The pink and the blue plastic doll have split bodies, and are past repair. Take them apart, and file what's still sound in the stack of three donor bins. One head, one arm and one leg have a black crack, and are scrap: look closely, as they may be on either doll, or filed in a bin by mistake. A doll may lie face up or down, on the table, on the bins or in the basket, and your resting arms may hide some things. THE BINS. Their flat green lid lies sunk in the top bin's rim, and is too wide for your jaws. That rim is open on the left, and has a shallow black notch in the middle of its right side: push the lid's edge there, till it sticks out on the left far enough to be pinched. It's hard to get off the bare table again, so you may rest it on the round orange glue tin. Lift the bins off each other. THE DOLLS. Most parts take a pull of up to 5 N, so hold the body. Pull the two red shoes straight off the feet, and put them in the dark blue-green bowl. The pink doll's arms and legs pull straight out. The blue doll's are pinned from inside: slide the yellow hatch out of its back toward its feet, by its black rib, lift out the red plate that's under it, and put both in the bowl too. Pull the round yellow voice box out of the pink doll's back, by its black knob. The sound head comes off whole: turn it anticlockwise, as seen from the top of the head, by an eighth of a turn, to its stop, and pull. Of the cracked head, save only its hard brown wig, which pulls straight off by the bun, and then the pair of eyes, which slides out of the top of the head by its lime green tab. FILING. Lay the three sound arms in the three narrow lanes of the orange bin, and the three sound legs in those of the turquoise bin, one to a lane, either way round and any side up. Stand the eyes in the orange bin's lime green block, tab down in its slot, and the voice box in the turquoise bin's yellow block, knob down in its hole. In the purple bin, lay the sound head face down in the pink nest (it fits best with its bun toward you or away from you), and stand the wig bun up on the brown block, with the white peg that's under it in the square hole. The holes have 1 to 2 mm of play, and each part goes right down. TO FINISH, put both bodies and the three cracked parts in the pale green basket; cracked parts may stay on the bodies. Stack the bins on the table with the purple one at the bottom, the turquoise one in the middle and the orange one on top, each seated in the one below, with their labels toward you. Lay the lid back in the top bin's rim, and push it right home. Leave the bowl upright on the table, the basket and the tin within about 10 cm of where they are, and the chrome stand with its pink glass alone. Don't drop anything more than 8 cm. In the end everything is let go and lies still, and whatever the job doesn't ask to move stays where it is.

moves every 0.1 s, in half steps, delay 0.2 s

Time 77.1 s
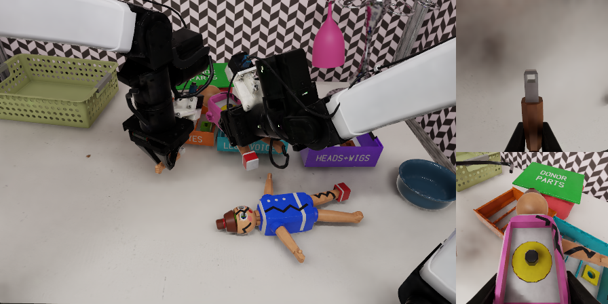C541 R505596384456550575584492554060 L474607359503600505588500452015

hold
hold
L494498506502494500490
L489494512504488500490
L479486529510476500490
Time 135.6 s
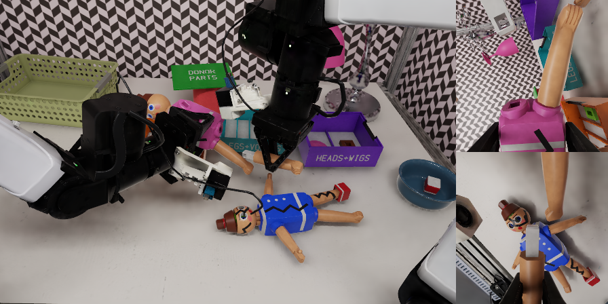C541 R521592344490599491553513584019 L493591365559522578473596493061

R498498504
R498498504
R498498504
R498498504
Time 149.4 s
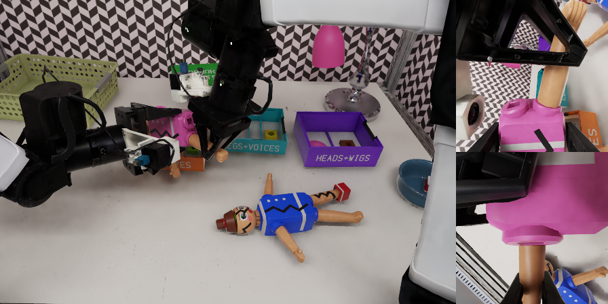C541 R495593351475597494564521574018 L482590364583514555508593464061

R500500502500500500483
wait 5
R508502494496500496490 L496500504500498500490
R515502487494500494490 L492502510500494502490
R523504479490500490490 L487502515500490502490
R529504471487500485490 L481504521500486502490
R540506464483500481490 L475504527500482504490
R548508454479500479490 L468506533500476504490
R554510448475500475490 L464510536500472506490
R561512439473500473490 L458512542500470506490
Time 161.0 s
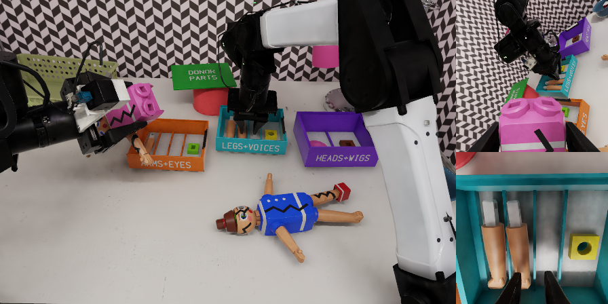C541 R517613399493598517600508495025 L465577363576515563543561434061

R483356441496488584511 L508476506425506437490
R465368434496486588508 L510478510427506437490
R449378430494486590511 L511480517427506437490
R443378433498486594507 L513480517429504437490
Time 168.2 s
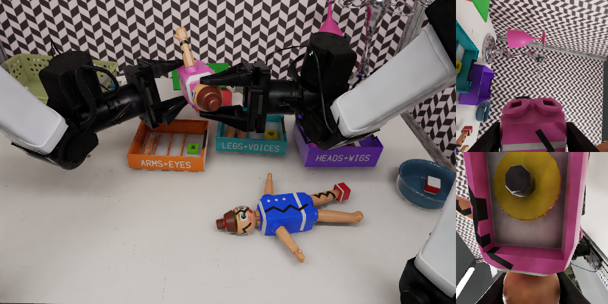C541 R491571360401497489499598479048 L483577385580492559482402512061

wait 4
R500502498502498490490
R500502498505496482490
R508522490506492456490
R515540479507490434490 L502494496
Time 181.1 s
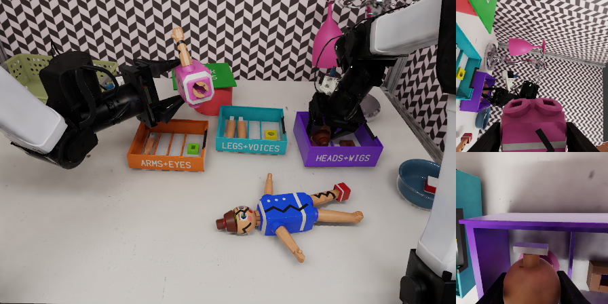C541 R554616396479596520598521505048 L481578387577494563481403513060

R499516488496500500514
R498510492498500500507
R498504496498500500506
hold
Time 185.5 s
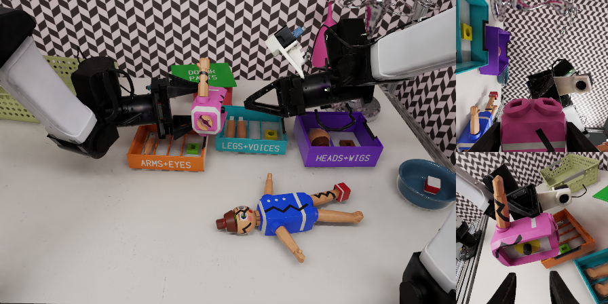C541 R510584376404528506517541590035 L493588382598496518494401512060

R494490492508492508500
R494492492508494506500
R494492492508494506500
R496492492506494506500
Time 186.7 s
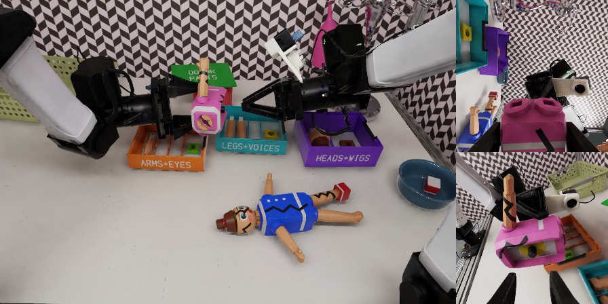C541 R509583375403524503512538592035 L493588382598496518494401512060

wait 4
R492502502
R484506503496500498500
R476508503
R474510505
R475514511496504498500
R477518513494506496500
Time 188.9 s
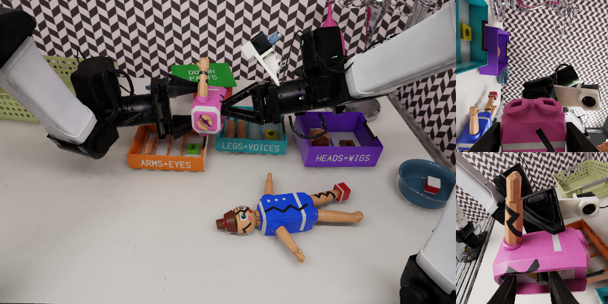C541 R499584373403523500509538592035 L493588382598496518494401512060

R497514512496506496500
R498508508
R500500506
hold
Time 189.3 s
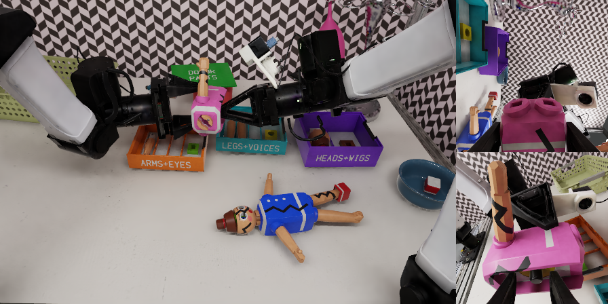C541 R498587374403525501512540591035 L493588382598496518494401512060

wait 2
R496498502
R494500504
R494498504
R496498502
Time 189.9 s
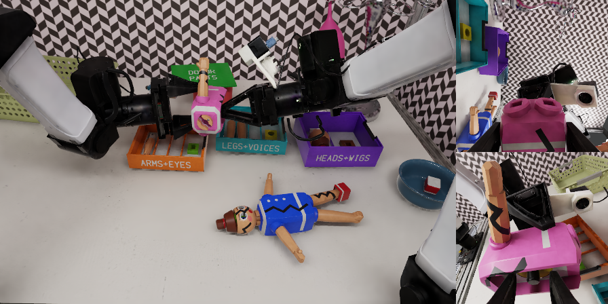C541 R498587375403525502512540591035 L493588382598496518494401512060

R498496502500498500465
R498496502502498500465
R498496502502498500488
R498494502500498502489
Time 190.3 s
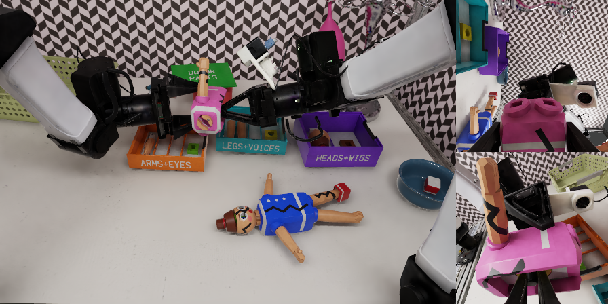C541 R498587375403525502513541591012 L493588383598496518494401512060

R498496500502498502489
R498496500502498502489
R498496500
R498496500
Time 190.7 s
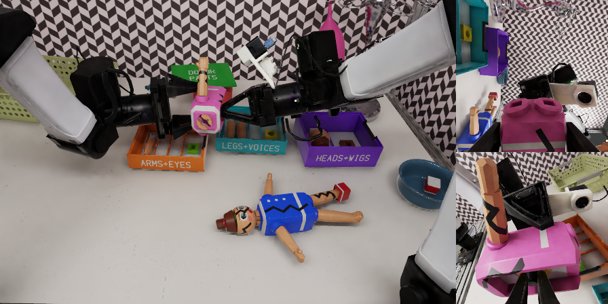C541 R498587375403525502512540591012 L492588383598496519493401512060

R498496500
R498496498
R500496498
R500496498
R500496498
R500496498
R500496498
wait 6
R500498500500500500490 L500500502
R502500500 L496502504
R504500502498502500490 L494502508500498502490
R506500502 L490504510498496502490
R508502502 L487504511
R508502502498502498490 L485504513498494502490
R508504500 L485504513498494502490
R512504499496502498490 L485506513498494502490
R516506497494502498490 L485506513496494502490
R526504497494502498490 L485506513496494502490
R534502500494504498490 L485506513496494502490
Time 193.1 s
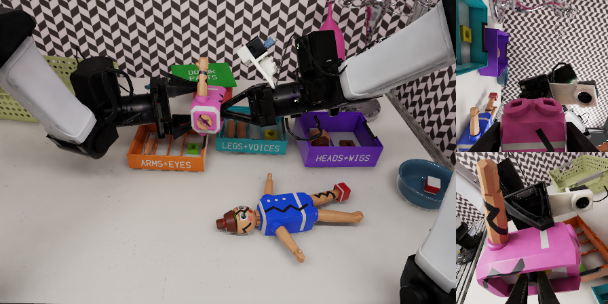C541 R498587375403525502512540591012 L492588383598496519494401511060

R538500500494504498490 L485506515496494502490
R536498502496506498490 L483504515496494500490
R526498501496506496490 L487504511496494500490
R516496499496504496490 L494500506
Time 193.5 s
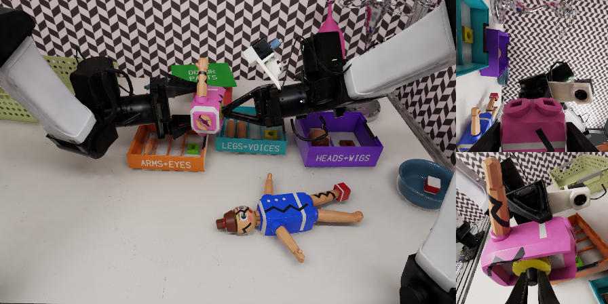C541 R501588376403524501512541591012 L491588384598496520494401512060

R512498497496504496490
R510496498496506496490
R510496500498506496490 L502500496
R510496500498506496490
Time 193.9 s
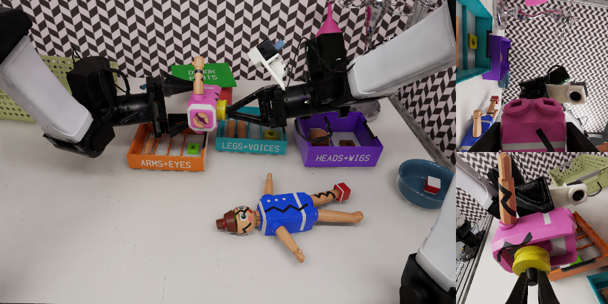C541 R502588375403524501511541591012 L490589385597497522494401512060

R510498500496506496490
R508502502496506496490
R506504502
R504508504
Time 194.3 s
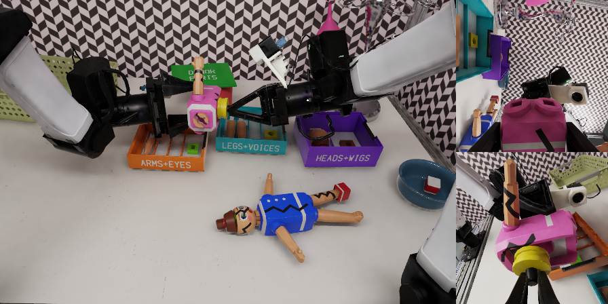C541 R503586375403524502512541590012 L490589385597497522494401513060

R502510502
R502508502
R500506500
R500506498
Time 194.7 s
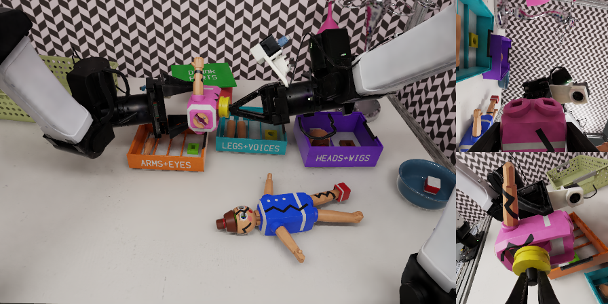C541 R503586375403526503514541590012 L490589385597497522494401513060

R500506498
R500504498
R500504498
R500504498
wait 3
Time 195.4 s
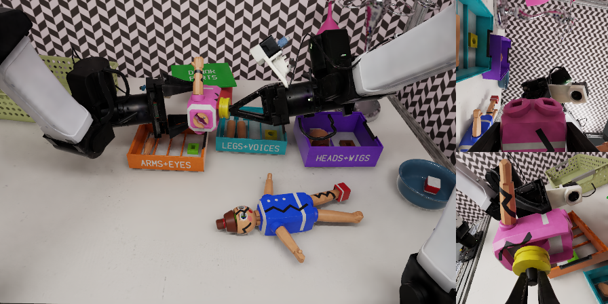C541 R504587375404526503514542590012 L490589385597496522494401513060

hold
L488502497
L474508493500502502490
L462500498502498506490
L452488506508492508490
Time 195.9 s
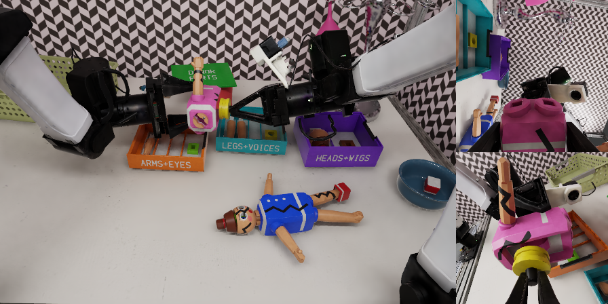C541 R504587375404526503514542590011 L489589384597497522494401513060

L437472519517484515490
L427458525525478519490
L406452538533470528490
L390458545534464536490
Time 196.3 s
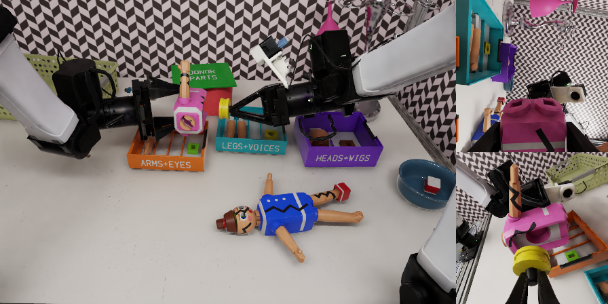C541 R504587375404526503514542590011 L481590386596500528497401511060

L378472551532462543490
L374482550530462547490
L374484552528466553490
L376478552527468557490
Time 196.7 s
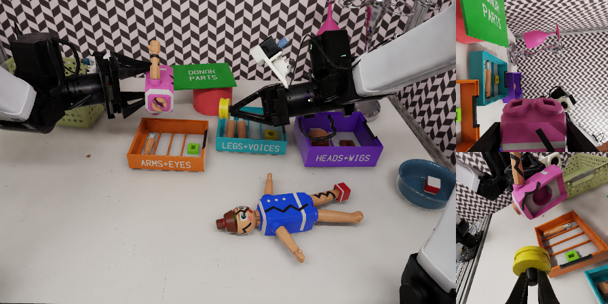C541 R504587375404526503514542590011 L460583395586510550515401493060

L376472552525472561490
L376470548523474565490
L374474544519480569490
L372478540515482571490
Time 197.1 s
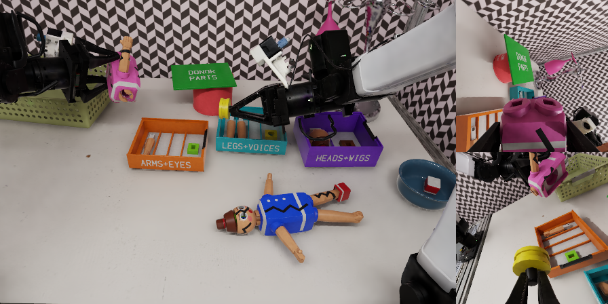C541 R504587375403526503514542590011 L439581406570525567543411488060

L372482538509488572490
L372490540503490574490
L372506540495494574490
L372522536487496573490
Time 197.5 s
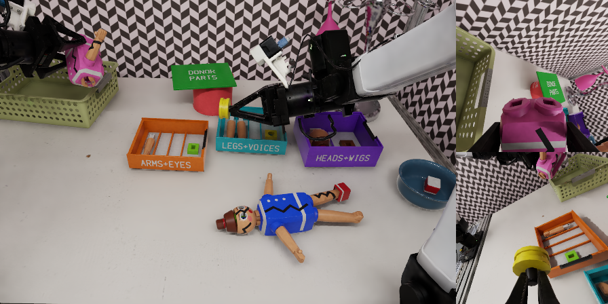C541 R504587375403526503514542590011 L418575415550539578573433487060

L376530530481500569490
L381528529477504567490
L389526527475508563490
L393526523473510559490
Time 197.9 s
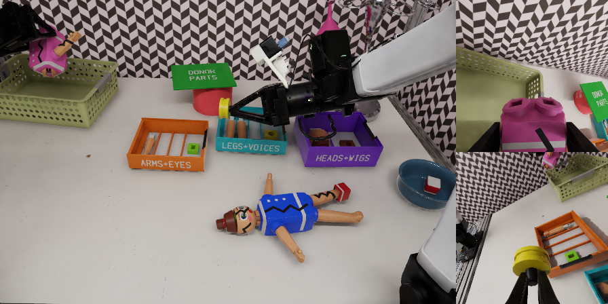C541 R504587375403526503514542590012 L396577424529556578592462493060

L405528520476512551490
L415532518476512543490
L429534517482512535490
L443534519489510530490
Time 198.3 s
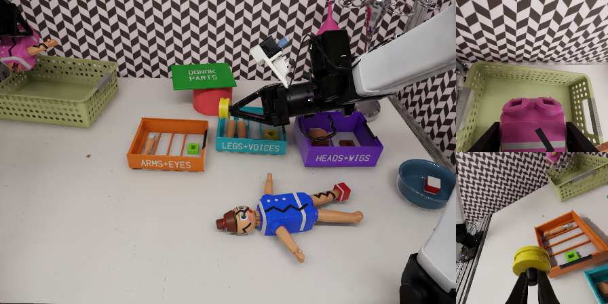C541 R504587375403526503514542590012 L379579433513567573599488493060

L466546504489508520490
L484552497491508512490
L496556492494506506490
L500558492496506502490
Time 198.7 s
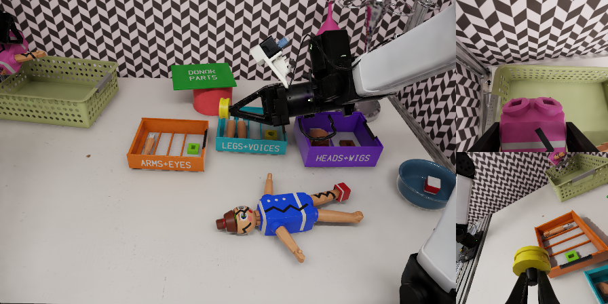C541 R504587375403526503514542590012 L371586437507571570600500491060

L500544494
L498520502508504504490
L496510506512504505490
L496506506512504505490
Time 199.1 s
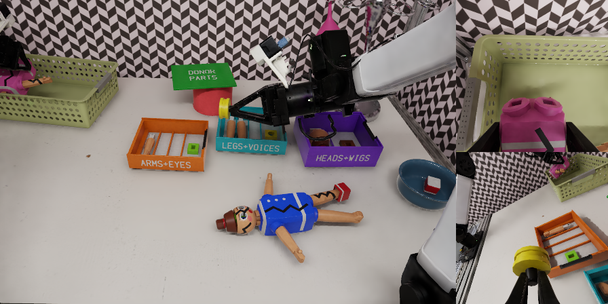C541 R504587375403526503514542590012 L372601434509576564599497490060

L498502504512504505490
L498500502510504504490
L498492500510504502490
L500496496
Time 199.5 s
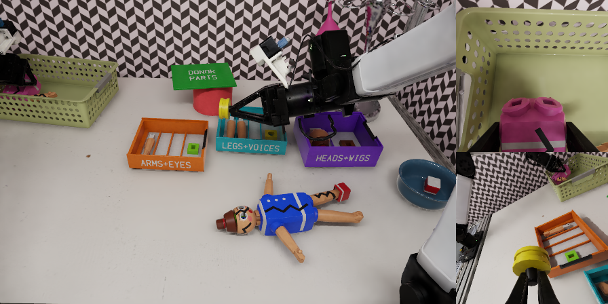C541 R504587375403526503514542590012 L372609435508575565599498490060

L500496492
L500498492
L502498490
L503498488
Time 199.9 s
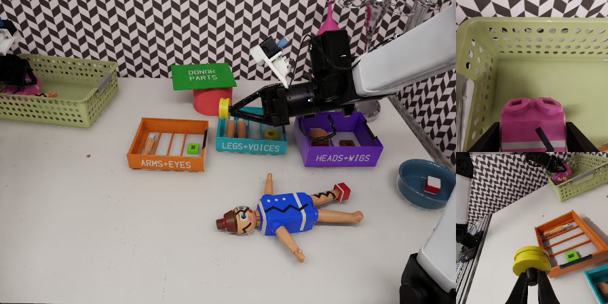C541 R504587375403526503514542590012 L372609435508573568599500489060

L503498488
L503500488
L503500488494502500514
L503500488494502500514
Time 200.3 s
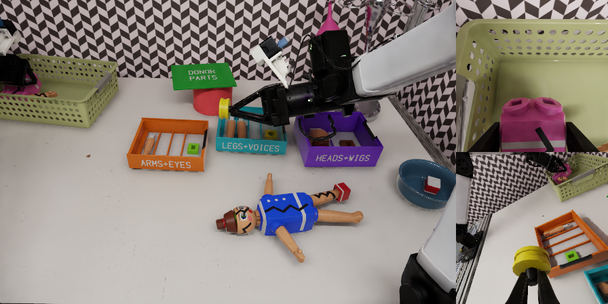C541 R504587375403526503514542590012 L372609436508572568599500489060

L503500488494502500513
L502498490
L502496494
L502492498
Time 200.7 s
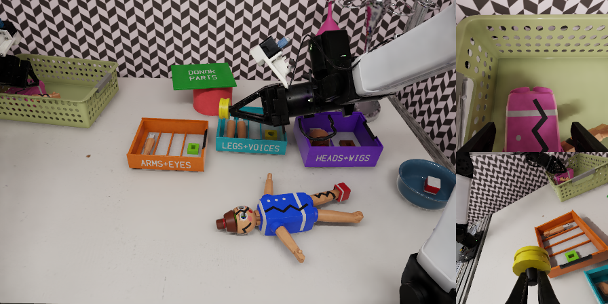C541 R503587375403526503514542590012 L371610434508574567599500488073

L502490500
L502488504
L500486506
L500488506
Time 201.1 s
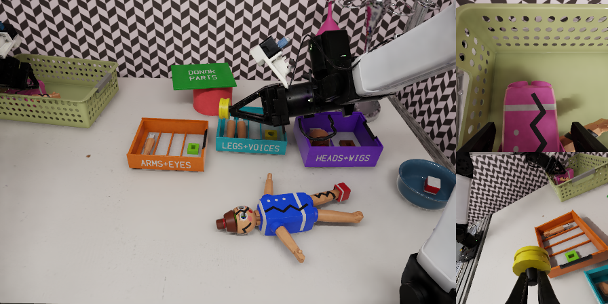C541 R503587375403526503514542590012 L372611433509575565599499488073

L500490506
L500494504
L500494504
L502496502
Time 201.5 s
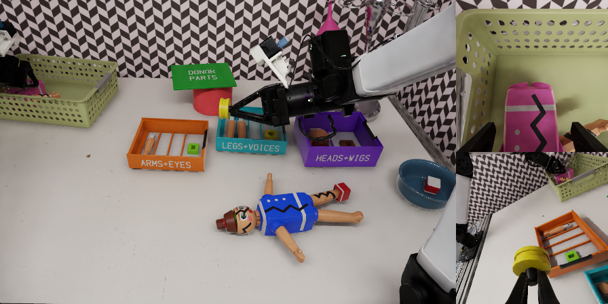C541 R503587375403526503514542590012 L372609434509575566599499488073

hold
hold
hold
hold
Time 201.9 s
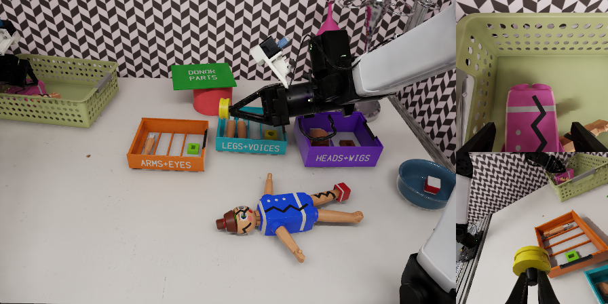C541 R503587375403526503514542590012 L372609434508574566599499488073

hold
R498496506500502502490 L502498496498500498500
R495490514500506504490 L504494490494500496500
R489490518496512508490 L504472490494500496500
R485492517492518510490 L504450492494500498500
R477500515485524513490 L504434492496500496500
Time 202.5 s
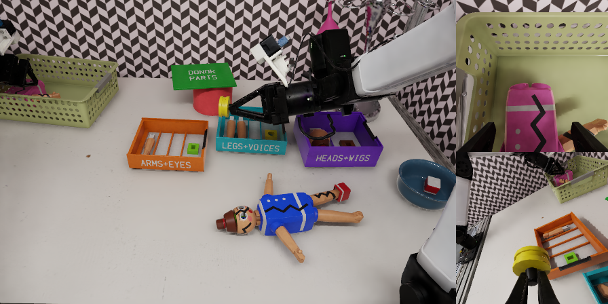C541 R503586377403524505515542590012 L372608433509575565599499488073

R473500521481532515490 L507432488494498496500
R463502524475540521490 L519450477486498489500
R459500530471548525490 L530466467481496483500
R455506532463556528490 L552486450469494473500
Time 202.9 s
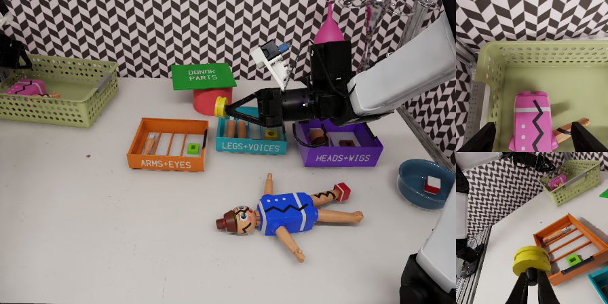C541 R500589376403519513521553582011 L371594434508574567599500488073

R452506534459562532490 L573502435460494464500
R451508530458562534490 L604504425452494458500
R451508528460562534490 L626504420448494452500
R459502526469554529490 L640504416444492447500
